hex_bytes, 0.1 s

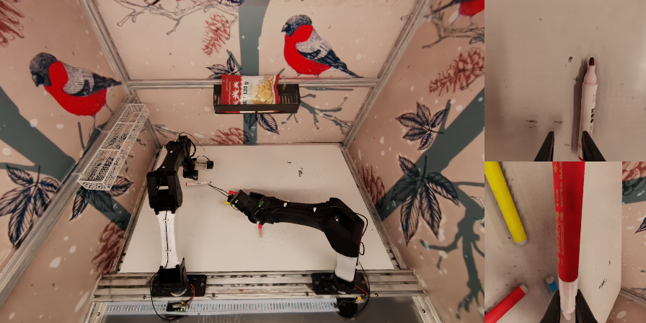R 54 793 439, 6 68 73, 24 -72 65, 14. L -246 835 597, 14 99 9, 12 7 -99, 26. Camera 881, 0 77 64, 100 0 0

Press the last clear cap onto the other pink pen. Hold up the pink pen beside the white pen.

7F57C07CE86A77189EFFF8098077FF800800800B44
